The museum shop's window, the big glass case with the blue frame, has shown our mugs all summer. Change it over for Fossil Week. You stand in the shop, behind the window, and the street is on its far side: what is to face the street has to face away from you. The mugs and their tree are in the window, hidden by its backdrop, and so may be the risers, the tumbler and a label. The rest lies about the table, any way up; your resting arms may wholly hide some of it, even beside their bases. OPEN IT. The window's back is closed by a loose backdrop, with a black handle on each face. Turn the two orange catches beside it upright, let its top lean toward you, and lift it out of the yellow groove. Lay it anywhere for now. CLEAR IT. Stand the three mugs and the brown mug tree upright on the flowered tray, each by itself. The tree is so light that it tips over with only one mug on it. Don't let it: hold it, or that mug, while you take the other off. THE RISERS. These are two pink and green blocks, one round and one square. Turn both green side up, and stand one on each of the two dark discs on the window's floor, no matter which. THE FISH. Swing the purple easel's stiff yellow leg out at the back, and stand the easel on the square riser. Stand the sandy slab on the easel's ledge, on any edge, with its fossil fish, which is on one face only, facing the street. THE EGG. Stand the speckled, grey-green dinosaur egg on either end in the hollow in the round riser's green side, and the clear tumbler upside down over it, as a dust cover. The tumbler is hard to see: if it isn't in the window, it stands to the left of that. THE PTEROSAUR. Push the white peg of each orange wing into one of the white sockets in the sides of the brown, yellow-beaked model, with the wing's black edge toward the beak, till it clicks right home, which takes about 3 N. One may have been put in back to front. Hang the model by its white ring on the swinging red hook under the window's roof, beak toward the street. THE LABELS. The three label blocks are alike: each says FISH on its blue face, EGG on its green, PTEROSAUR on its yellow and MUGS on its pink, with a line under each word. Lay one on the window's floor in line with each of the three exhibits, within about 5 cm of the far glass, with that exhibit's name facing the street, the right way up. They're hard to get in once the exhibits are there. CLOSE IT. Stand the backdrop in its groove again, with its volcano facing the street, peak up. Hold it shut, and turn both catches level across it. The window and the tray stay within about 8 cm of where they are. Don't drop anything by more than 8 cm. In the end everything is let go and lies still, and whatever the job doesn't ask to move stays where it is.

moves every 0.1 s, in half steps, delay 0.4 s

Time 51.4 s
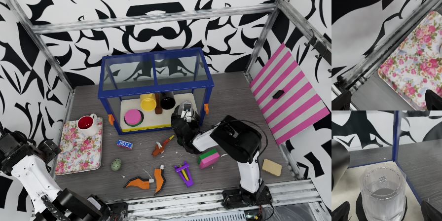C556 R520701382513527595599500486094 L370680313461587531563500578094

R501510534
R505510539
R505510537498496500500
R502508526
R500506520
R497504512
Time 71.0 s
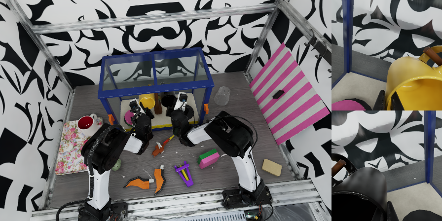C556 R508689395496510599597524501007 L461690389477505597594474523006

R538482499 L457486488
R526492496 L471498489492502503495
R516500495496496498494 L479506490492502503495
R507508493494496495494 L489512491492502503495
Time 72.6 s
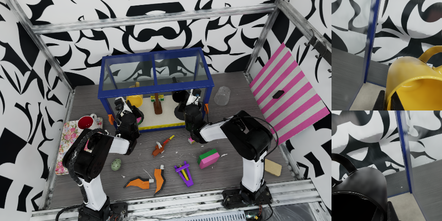C556 R521682396496511599597524501007 L447683386476506597593474525006

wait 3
L502500476
L504500450502498498495
L516492431504502496495
L529476426511504493495
L562452415521518486495
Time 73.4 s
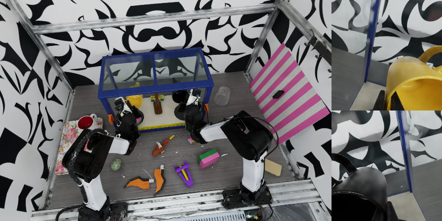C556 R521682396496511599597524501007 L447684386476507597594475525006

L585434403530528477495
L598422386533538469495
L599416376535544465495
L586412367534548459495
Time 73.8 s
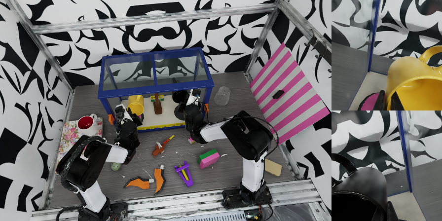C556 R521682396496511599597524501007 L451684373481507598595476520006

L574414362532552457495
R502500478 L556422360528552456495
R504500456502502502494 L544430361526554458495
R513508421498504500494 L516418389526542458495
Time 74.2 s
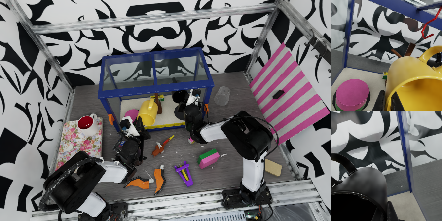C556 R521682396496511599597524501007 L468673352507494600593463491006

R513510399496506498494 L491400415528530458495
R487516394485504485494 L456390472527504466495
R466520405476504474494 L433400514522482482495
R424516409471492465494 L415420559510460503495
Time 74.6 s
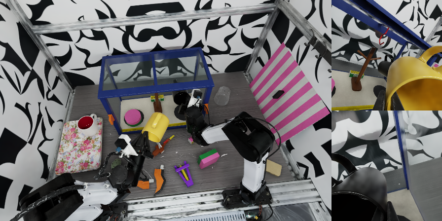C556 R523684390497513599597523501007 L476663330531478592578450462006

R396520405467482459494 L414430585498448518495
R376514401470472457494 L410434593488444527495
R372510397472468457494 L406442592479444530495
R387510392472466455494 L394456585469444533495
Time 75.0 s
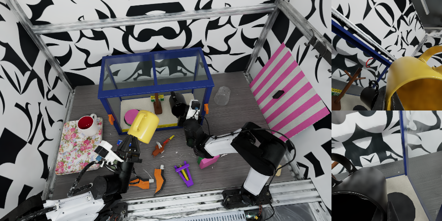C556 R516683373493519598599515504007 L462643328516457589569441459006

R397510391474466452494 L385466580463446533495
R406508385474466450494 L374478569453446530495
R406512381476464448494 L366486563448448526495
R417518390478468452494 L359502550438450519495
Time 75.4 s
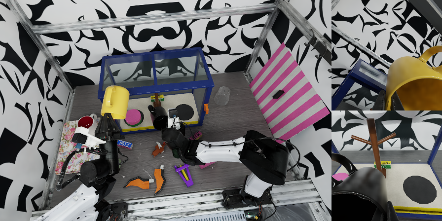C556 R492680356476532591597501525007 L439628339483457589582444489006

R430530400480470452494 L352514541433452514495
R458538426486480459494 L349542533423456505495
R475534446491488467494 L347562525416460497495
R492536471494496473494 L354592517411468484495
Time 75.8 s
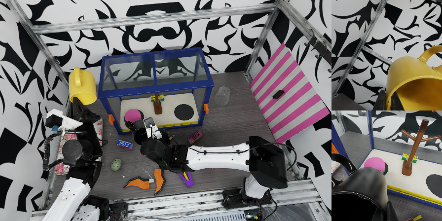C556 R472672337461543581588492547007 L412619344454469583584454529006

R501534488498500480494 L360612512408472474495
R504534498498502482494 L382642514409484462495
R504532500499504484494 L402664516410492454495
R504530502499504486494 L434686520414504444495
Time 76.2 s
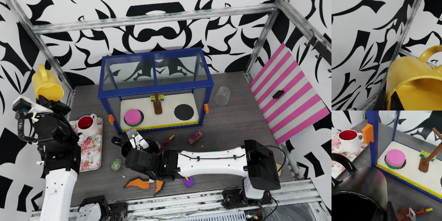C556 R465671326457552574581486557007 L384621344430495571569470566006

R502528502501504486494 L456696520419510439495
R502524502501504488494 L484698517427514433495
R504514502501504492494 L501696512432514432495
R506502503 L522688504438514430495
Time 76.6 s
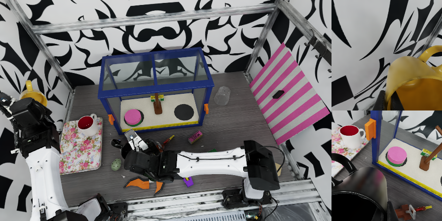C556 R465673325458554573580485558007 L364641344426538555556490582006

R504494502 L534680499442514429495
R502492502 L537654491451510438495
R500492502 L535632487457508444495
R500494500 L534598483466506455495
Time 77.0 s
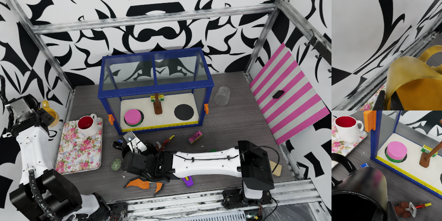C556 R465677325461557573580481557007 L361671347448576539560500580006

L529578484471504463495
L526552482478502474495
L521536484482502480495
L519526484483502484495
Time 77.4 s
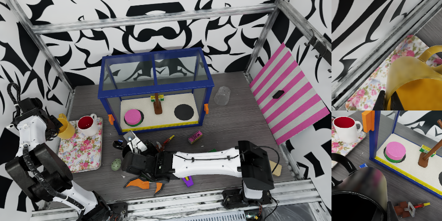C556 R465676326462556574580481556007 L364691347471593524563500578006

L516524483485502485495
L516526483485502485495
L516528483483502486495
L516526483485500487495
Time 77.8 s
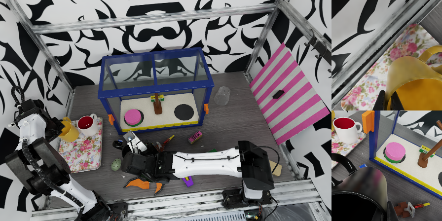C556 R465676326462556574580481556007 L365694347476595521563499578006

L514518483489500491495
L511510487493500493495
L507502493
L504500496
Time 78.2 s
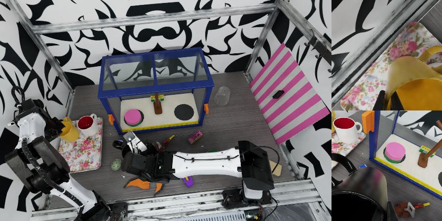C556 R465676326462556574580481556007 L366696346479596518563499577006

hold
hold
hold
hold
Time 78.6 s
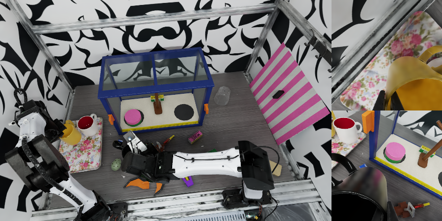C556 R465676326462556574580481556007 L367697345482597515563500577006

L500506502500498502495
L500514504498496502495
L499524506498490504495
L495536506495486506495
L494538503495486506495
L496536500495486506495
L499530494496490504495
L499522492496492504495
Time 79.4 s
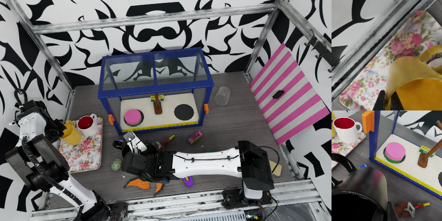C556 R465676326462556574580481556007 L367698345482597514561500579006

L501518492496494502495
L501518492496496502495
L503518492494496501495
L503518492494496501495
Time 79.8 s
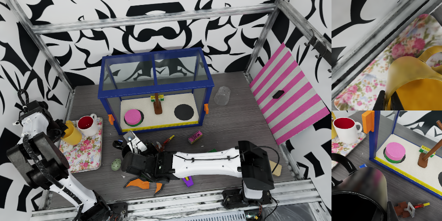C556 R465676326462556574580481556007 L367701346480597513558501581006

L503516492
L503510494
L501508494
L501508494
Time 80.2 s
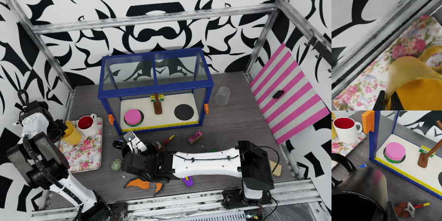C556 R465676326462556574580481556007 L366702346479597512557502582006

L501508494
L501508494
L501508494
L501508494
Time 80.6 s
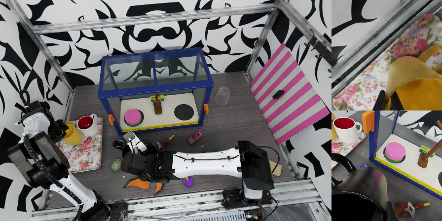C556 R465676326462556574580480556007 L367702346478597512557503582006

L501508494
L501508494
L501508494
L501508494
L500504498
L500502500
L500502500498500500527
L500502500498500500527
L500502498498500500519
L503502494
L505504494
L505502494
L509482489494502495500
L514458483494502495500
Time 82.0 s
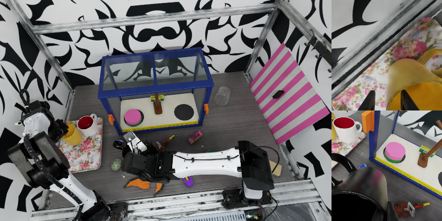C556 R465676326462556574580480556007 L366702347477597513556502583032

L515432485
L515412485
L528392478502500498500
L543378470502498498500
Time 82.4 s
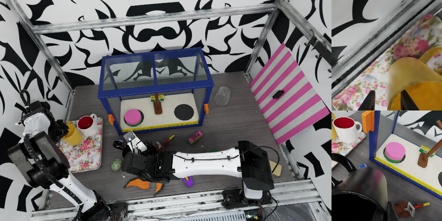C556 R465676326462556574580480556007 L367702345479597510556504583032

L587386451503498490500
L624402433500496482500
L656426417498498472500
L669448408495498465500
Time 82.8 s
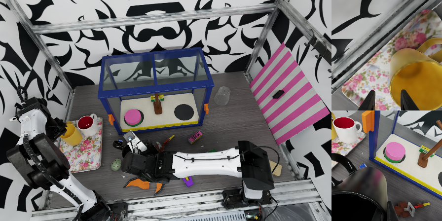C556 R465676326462556574580480556007 L370692343481598508556504583032

L673460405495502461505
L671460406497502462505
L669458404501504460505
L667458400504504456500
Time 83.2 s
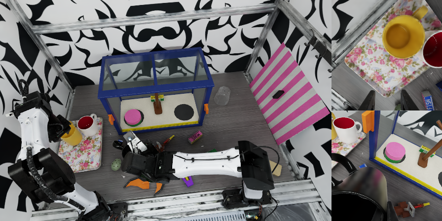C556 R465676326462556574580480556007 L389679334488599508558500582032

L669466406508504451500
L672472413511506445500
L662484442513506443500
L647490469515506441500
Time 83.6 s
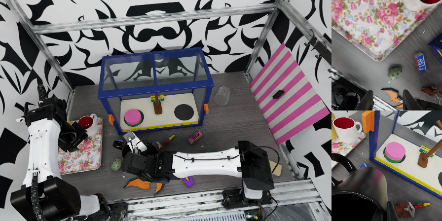C556 R465676326462556574580481556007 L415673322505599509561490578038

L610496487510504453500
L583494497509504463500
L550488504508502475500
L530486503508500483500
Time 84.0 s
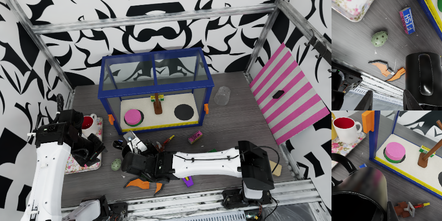C556 R465676326462556574580481556007 L439672310528595512563472573038

L518486502507498489500
L514488497505500490500
L512488495505500490500
L510488495505502492500
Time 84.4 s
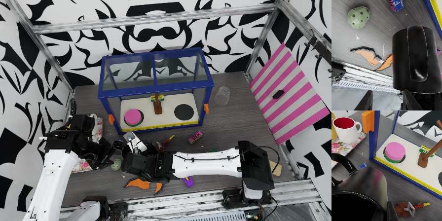C556 R465676326462556574580481556007 L447673310539591514560463571038

L508490497505500494500
L504494498
L502498498
hold
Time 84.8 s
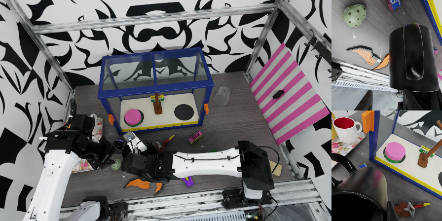C556 R465676326462556574580481556007 L448672310541590515559461571038

hold
hold
L504506502
L508512505500498498500
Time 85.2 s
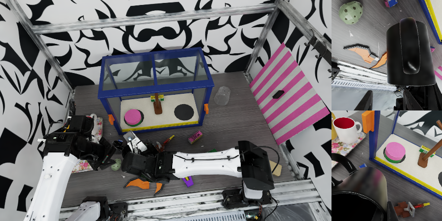C556 R465676326462556574580481556007 L449671310543589516558460571038

L515524509502496498500
L521530514504492498500
L527536514506492499500
R494490501 L529540517504492498500
R494490501 L520538520504490500500
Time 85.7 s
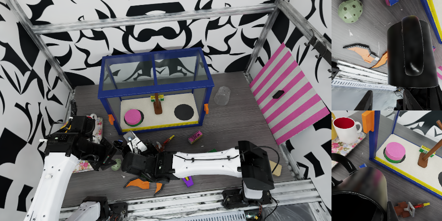C556 R466676326462556574580480556007 L450673309543589515557460571038

R496492502 L516536519504490502500
R496492502 L506528521506490505500
R496492502 L500524522506490505500
R496492502 L494516524505490506500
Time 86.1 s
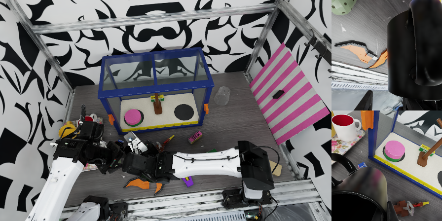C556 R466677326463556574580479556007 L456679308547587514556459572038

R496492500 L490512521505492508500
R494492497 L486510519503494508500
R494492497 L486510519503494510500
R496494498 L486510517503494510500
